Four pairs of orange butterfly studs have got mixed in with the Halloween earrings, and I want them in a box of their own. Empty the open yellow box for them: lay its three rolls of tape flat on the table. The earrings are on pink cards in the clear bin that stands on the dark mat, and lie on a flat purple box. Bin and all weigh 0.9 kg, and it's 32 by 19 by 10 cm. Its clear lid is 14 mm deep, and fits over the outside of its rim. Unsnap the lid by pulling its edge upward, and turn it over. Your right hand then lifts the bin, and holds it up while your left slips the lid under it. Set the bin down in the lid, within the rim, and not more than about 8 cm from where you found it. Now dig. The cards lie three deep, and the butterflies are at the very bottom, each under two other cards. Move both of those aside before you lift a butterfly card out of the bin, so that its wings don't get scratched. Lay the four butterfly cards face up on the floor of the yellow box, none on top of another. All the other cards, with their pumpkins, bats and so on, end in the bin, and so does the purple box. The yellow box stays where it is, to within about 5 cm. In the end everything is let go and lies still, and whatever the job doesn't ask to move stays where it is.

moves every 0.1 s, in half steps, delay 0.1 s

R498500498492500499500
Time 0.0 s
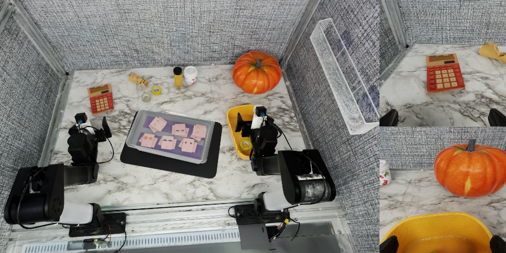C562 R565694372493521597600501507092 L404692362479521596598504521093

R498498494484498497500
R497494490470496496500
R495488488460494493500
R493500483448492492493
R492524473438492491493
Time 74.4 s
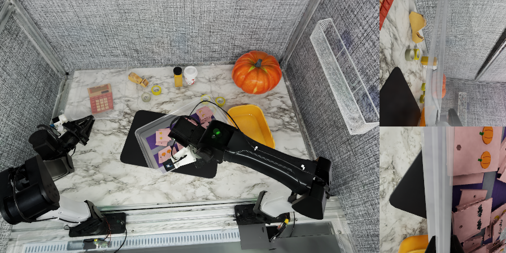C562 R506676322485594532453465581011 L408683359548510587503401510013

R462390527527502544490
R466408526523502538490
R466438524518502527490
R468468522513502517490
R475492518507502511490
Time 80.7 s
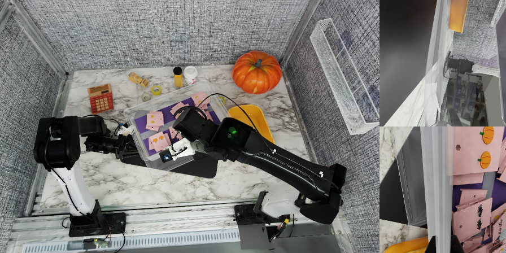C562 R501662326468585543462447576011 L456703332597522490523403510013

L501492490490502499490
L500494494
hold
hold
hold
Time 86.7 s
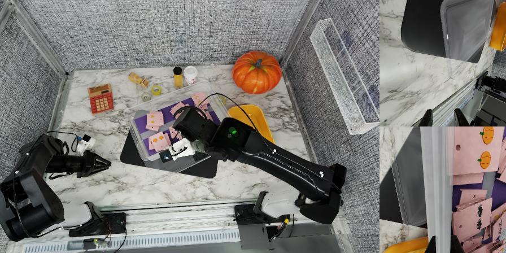C562 R501662325468585543462447576011 L428698315574564517562423517024

R500602498490498495490
R502610498490498493490
R500608498490498493490
R496600500494496498490
R492578503
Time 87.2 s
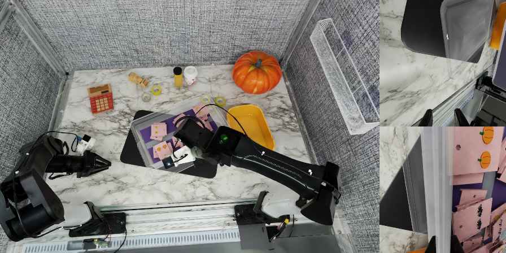C562 R502680324472588537460454579011 L428698315574564517562423517024

R492580505
R494580504
R496570504
R498568500
R500564500
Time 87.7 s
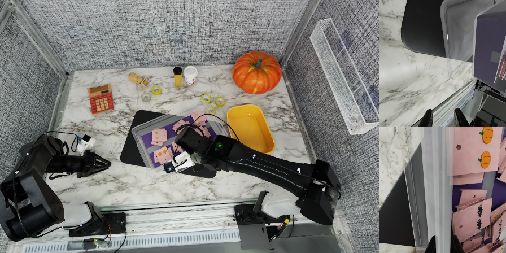C562 R502691325470588537460453579011 L428698315574564517562423517024

R498564502
R500556500
R502556498496500496490
R504556498496500496490
R506558496494500494490
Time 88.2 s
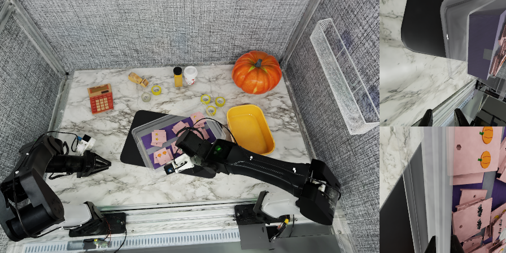C562 R500694325468586539461450578011 L428698315574564517562423517024

R508558495495500492490
R508558495495500492490
R508560495495500492490
R508554495495500492490
R508552495494500494490
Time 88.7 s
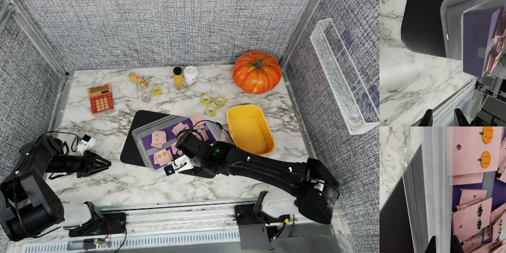C562 R500698326468586539461451578011 L428698315574564517562423517024

R510548495494500494490
R510546495494500494490
R510542495495500492490
R510542495495500492490
R511542493495500492490
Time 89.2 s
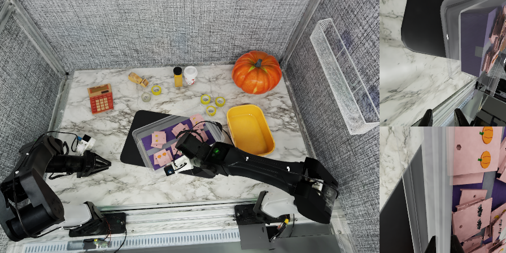C562 R500699326468586539461450578011 L428698315574564517562423517024

R511542493495500492490
R513538493495500492490
R511526493494500494490
R506514494
R507514492
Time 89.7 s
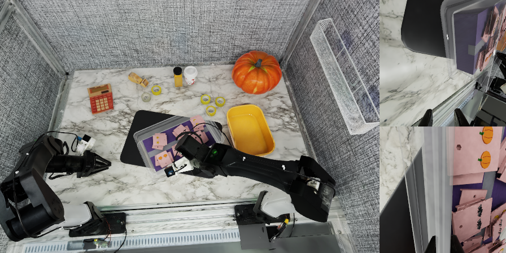C562 R501702326469587539460451578011 L428698315574564517562423517024

R507514492
R507514492
R507512492
R507512492494500498520
R507512492494500498520
R509512491494500496516
R521522482491498487500
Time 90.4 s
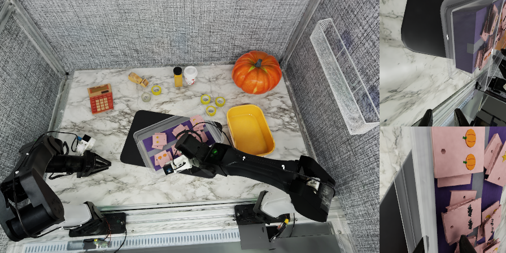C562 R498701328465584541464447577029 L428698315574564518562424517024

R526524480491498485500
R524524480491498485500
R528512476491498485500
R532502472491498485500
R536480469491502487500
R535458466491506491500
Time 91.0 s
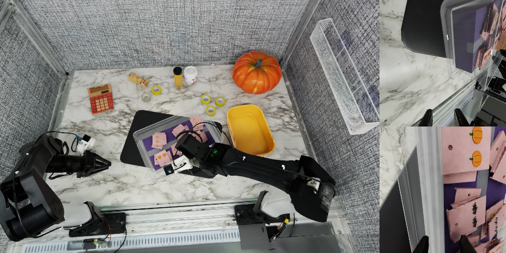C562 R501701326468586539463450578029 L428698315574564518562424517024

R528448476488520497500
R523450488484534499500
R528470506480544497500
R535488519476550494500
R540504529475552492500
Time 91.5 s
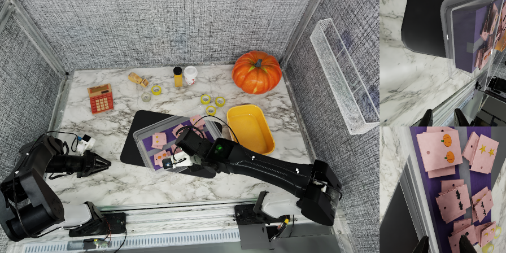C562 R501690326469587539481454587029 L428698315574564518562424517024

R543508535475554492500
R538504533474554494500
R534500531476552498500
R532502526474552498500
R533506520474552498500
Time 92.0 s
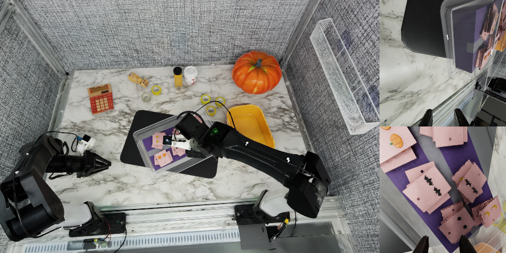C562 R505689337480590538513465593029 L428698315574564518562424517024

R531510516472552498508
R529512510472552498508
R530516506472552500511
R528516502472552500507
R530518500472554500511
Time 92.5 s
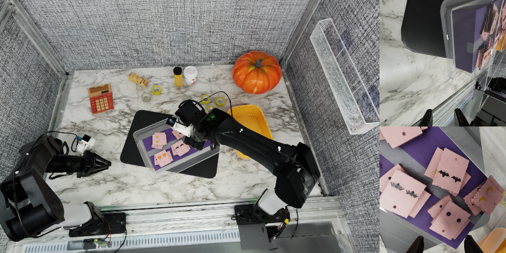C562 R507690343486594532545477587043 L428698315574564518562424517024

R528516500472554500508
R528516500472554500511
R528516500472554500508
R526518498472554500511
R526518498472554500508
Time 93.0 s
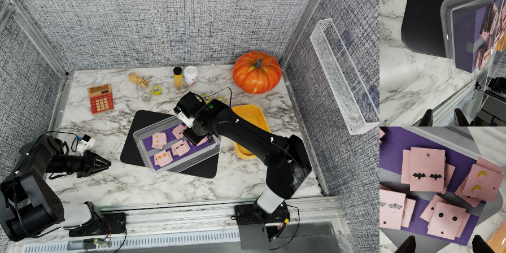C562 R509692347490596524572490569060 L428698315574564518562424517024

R526516496472550498510
R526514496472548498506
R523516492476538496506
R521522486480528495500
R519524481482518495500
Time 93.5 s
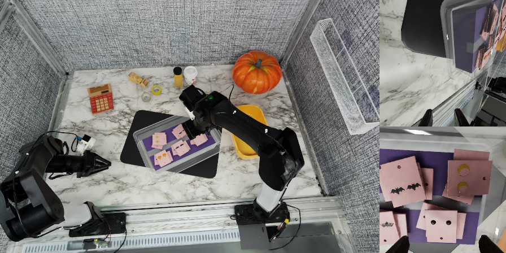C562 R510694349491598517588500547071 L428698315574564518562424517024

R517524481484510493500
R519530483487506491500
R519532483487502491500
R519530481489500489500
R519524481489500489500
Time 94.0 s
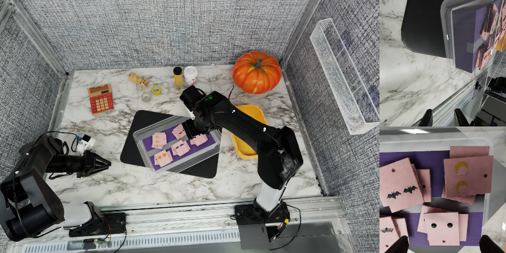C562 R510696349491598516590502543071 L428698315574564518562424517024

R519520483489500489500
R519518483489500489500
R519518481489500489500
R517516483491500491500
R515510485493498491500
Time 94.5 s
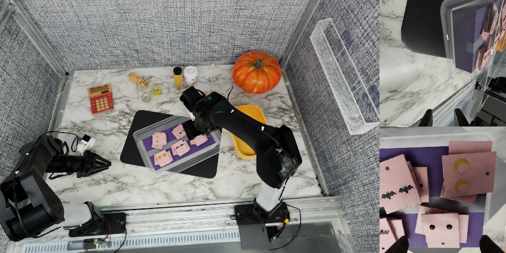C562 R511698348493599513591501542071 L428698315574564518562424517024

R511506489494498496500
R506504494
R502502498
hold
hold
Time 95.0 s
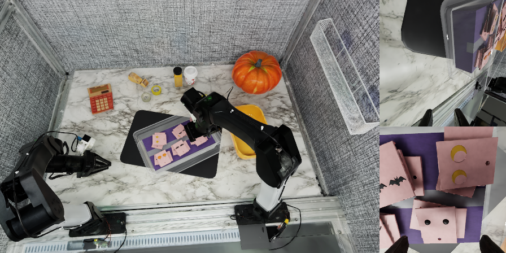C562 R513698347495599511591500542071 L428698315574564518562424517024

hold
R498508500
R498516500
R496524500
R492524503504502502500
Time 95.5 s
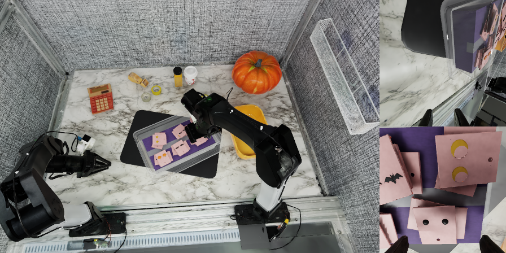C562 R514701346496599509590500543071 L428698315574564518562424517024

R487520507
R487512509506502502500
R487510511506502504500
R487512507
R490514505
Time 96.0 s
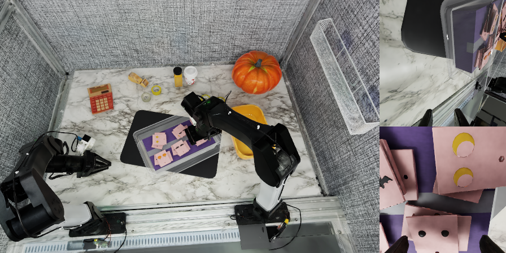C562 R514704346496599510590500543071 L428698315574564518562424517024

R490512505
R487508507
R487506507
R487506507
R487504507
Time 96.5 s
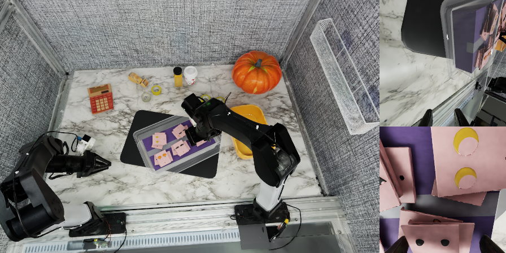C562 R514706346496599509590500543071 L428698315574564518562424517024

R487504507
R487504507
R487504507
R487504507
R487504507
R487504507504502502479
R487504507504502502479
R491504507504502500487
R493504508504502500495
R493504508504502500495
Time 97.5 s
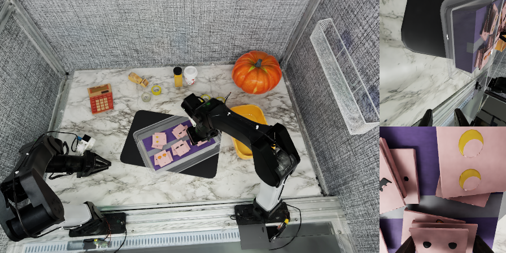C562 R513706346495599509590501543055 L428698315574564518562424517024

R493504508504502500495
R493504508504502500505
R493504508
R493504508
R493504508
R493504508
R493504508
R493504508
R493504508
R496492506
R498480506
R500462504
R502444504
R502434502
R504432500
R506442498
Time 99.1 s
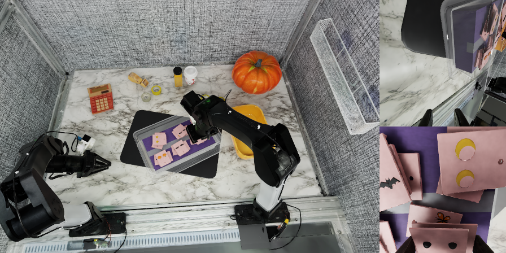C562 R513701347495599509591501542055 L428698315574564518562424517024

R508448497
R506454498
R504458500506502502500
R502460504508502505500
R500460504508502505500
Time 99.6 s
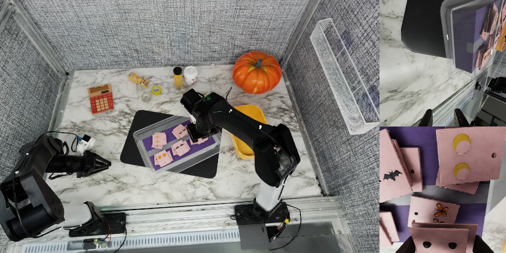C562 R513700346497600508591500542055 L428698315574564518562424517024

R500460506508502505500
R500460506508502505500
R500464506508500505500
R502476502506500502500
R502492500
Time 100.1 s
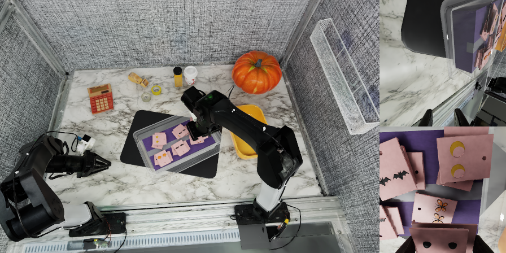C562 R513694346495599511591500542055 L428698315574564518562424517024

hold
R500506500
R500504500
R500504500
R498504500
R500504500
R500504500
R498504500
R500504500
R500504500
R500504500
R500504500
R500504500
R500504500
R500504500
hold
R479504486
R460504475
R437502459498502500500
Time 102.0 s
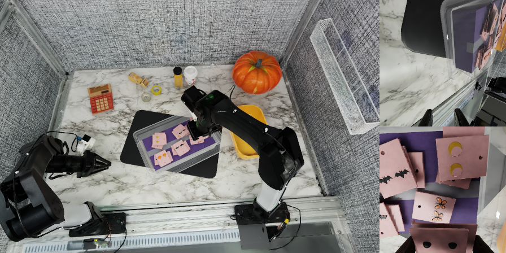C562 R512695345496599511591499542055 L428698315574564518562424517024

R425496452
R423494452500508502500
R450494466500508500500
R452496466500510500500
R449496462498510498500
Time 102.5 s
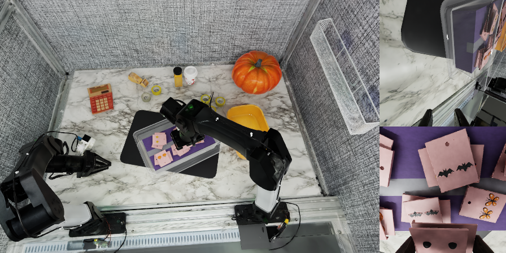C562 R498695336495599510590500543055 L428698315574564518562424517024

R435496453500510498500
R449496460498506498500
R453498460498508498500
R453496462498510498500
R447496462500510498500
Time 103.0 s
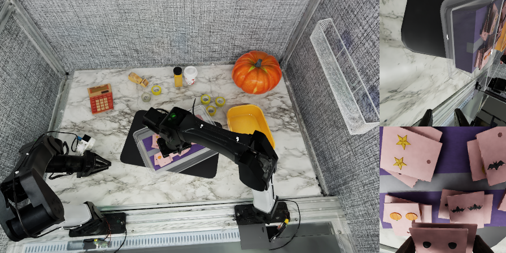C562 R486695329495599510591500541055 L428698315574564518562424517024

R453498460500506498500
R466506467498506496500
R480514478498506496500
R483518485500506496500
R487514485
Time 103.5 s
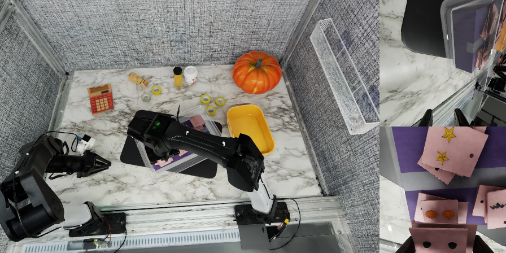C562 R477697323496599509592500539055 L428698315574564518562424517024

R491514491
R492512495
R496516500
R498522500
R502524498
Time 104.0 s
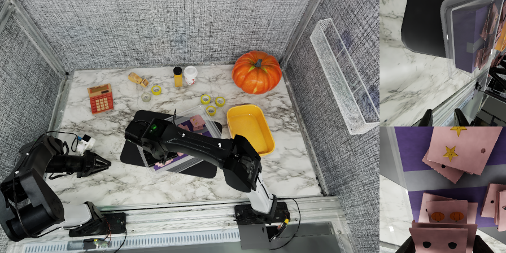C562 R476699322495599510592500538055 L428698315574564518562424517024

R502522498
R502522498
R502518496
R504516496
R504512496
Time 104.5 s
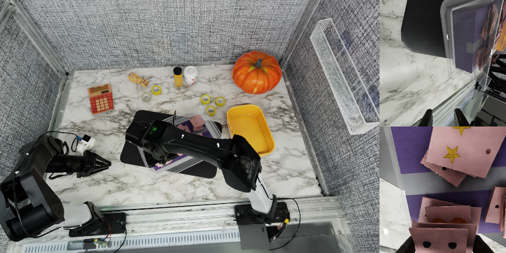C562 R476701322495599510592500538055 L428698315574564518562424517024

R504512496
R504512496
R504510496
R502506498
hold
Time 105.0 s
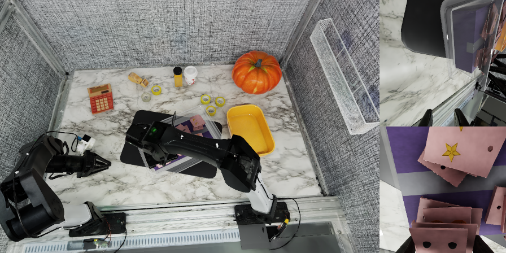C562 R476702321497599510592499538055 L428698315574564518562424517024

hold
hold
hold
R500500500500500500514
R500500500500500500509
R500500500500500500505
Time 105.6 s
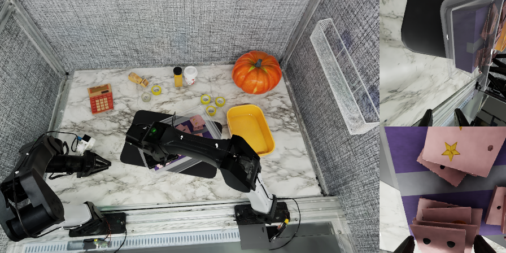C562 R476702321497599510592499538066 L428698315574564518562424517024

hold
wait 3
R500476500
R500454500500502500500
R521448520500506502500
R543452537502510502500
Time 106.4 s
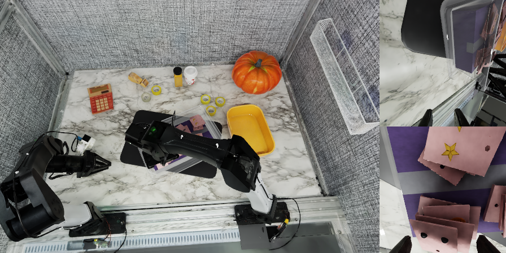C562 R476699322496599511593500538065 L428698315574564518562424517024

R561464545500512500500
R574464554502512502500
R574460558504510504500
R576464558504508506500
R553468544504504506500
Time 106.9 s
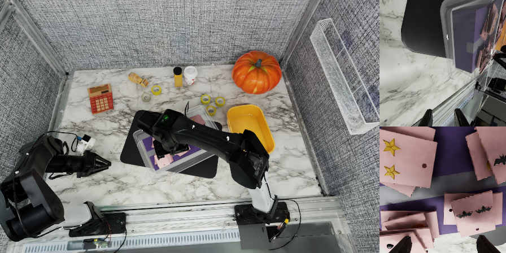C562 R489698331500600509596497528065 L428698315574564518562424517024

R551472544504502506500
R551472548505502508500
R560472551505504508500
R549470544505504508500
R541470541505502510500
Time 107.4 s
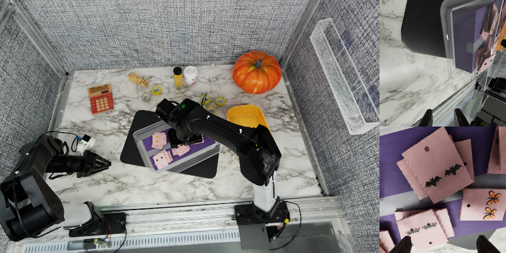C562 R501698341502600509598496522065 L428698315574564518562424517024

R532474534505500510500
R532478530505500508500
R530476528505500508500
R522474524505500508500
R513478515505498510500
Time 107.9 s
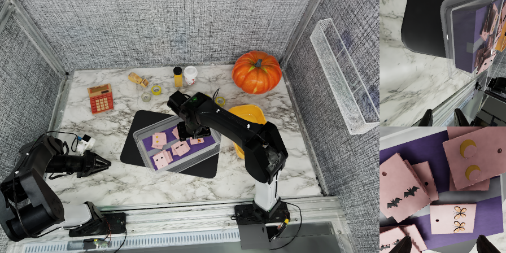C562 R507699346502600510598496520065 L428698315574564518562424517024

R507484511505498510500
R506488506505498508500
R501488508505498508500
R499488508505498510500
R499488508505498510500
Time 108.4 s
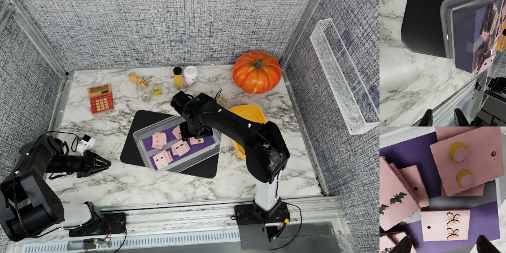C562 R508701347502599510598496520065 L428698315574564518562424517024

R499484508505498508500
R497476508505498510500
R497474508505498510500
R497474508503498508500
R500474506503498508500
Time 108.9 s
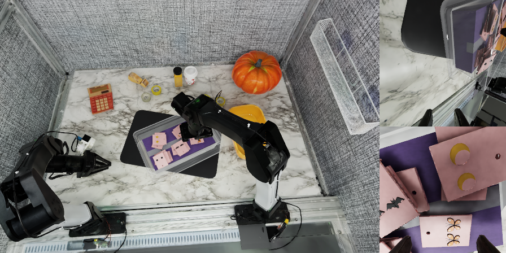C562 R508703347502599511598496520065 L428698315574564518562424517024

R500472506503500508500
R498474504503500508500
R498480502504500506500
R496490500
hold
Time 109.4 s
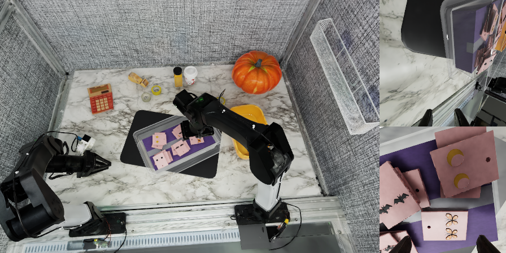C562 R509699347498599512598500520065 L428698315574564518562423517024

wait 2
R500510502
R500518502
R500526502
R502534500498498498500
R504536500
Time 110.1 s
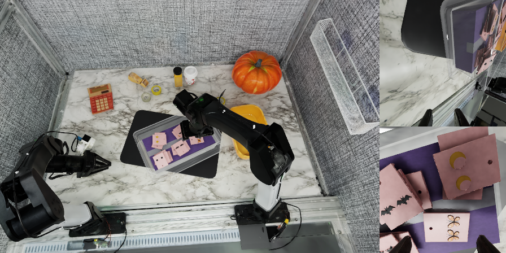C562 R508701348497599513598500520065 L428698315574564518562423517024

R502532500
R504534500
R504538500
R504538500
R504536500
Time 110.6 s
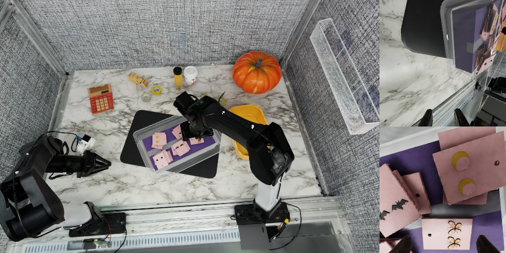C562 R508703348496599514598501521065 L428698315574564518562423517024

R504536500
R506534498
R506532496494500496500
R506530496494500496500
R506530496494500496500
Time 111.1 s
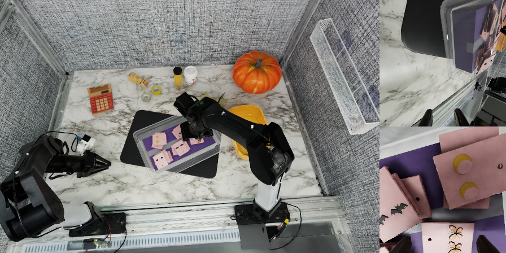C562 R508704348495599514598501521065 L428698315574564518562423517024

R506530496494500496500
R506526496496500496500
R504516498
R502504500
hold
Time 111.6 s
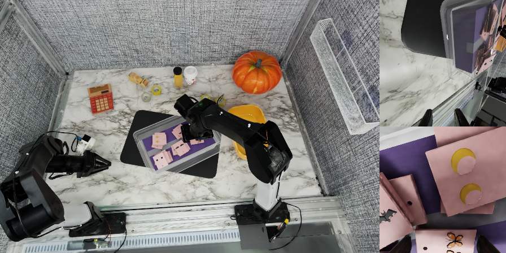C562 R509707348497599512598500521065 L428698315574564518562423517024

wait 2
R500504500500500500485
R500502500500500500485
R502504498498500500492
R500504498498500500495
R500504498498500500495
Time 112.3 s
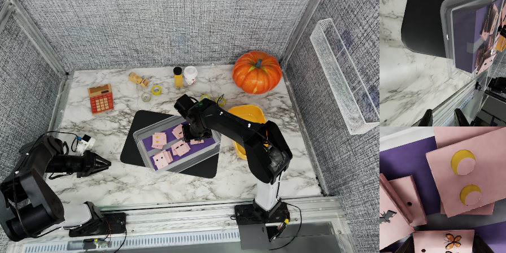C562 R509707348497599513598500522055 L428698315574564518562423517024

R500504498498500500495
R500504498498500500505
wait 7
R500490498
R500476500
R500448500500510498500
R500420502500520498500
R512408503502534498500
R528410500502546498500
R563436493500552494500
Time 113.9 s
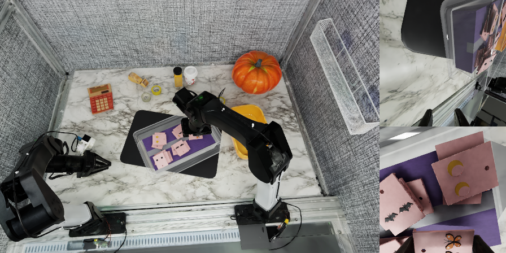C562 R508697350497599513599501511055 L428698315574564518562423517024

R591448495502556494500
R578452498504544496500
R583456496506542496500
R583462496506542496500
R573470493506536496500
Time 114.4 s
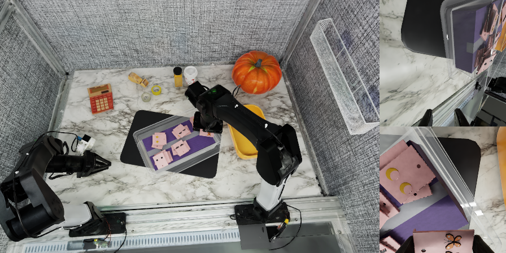C562 R522694350504599511599498483055 L428698315574564518562423517024

R580468498508540497500
R584470500508542497500
R572470499508536499500
R578472500508538497500
R580472498508540497500
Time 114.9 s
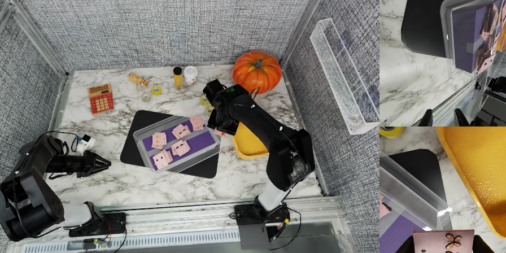C562 R537693351508599511592497460055 L428698315574564518562423517024

R568474497508534497500
R576474500508538497500
R580474498508540497500
R568474497508534497500
R576478498508536495500
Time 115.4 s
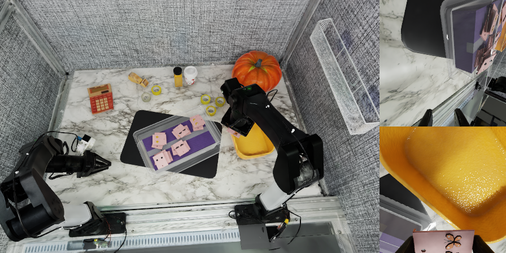C562 R551693352511599509580497439055 L428698315574564518562423517024

R580480498508538495500
R568482497508534495500
R574486500510538495500
R576490502510540495500
R564490501510532495500
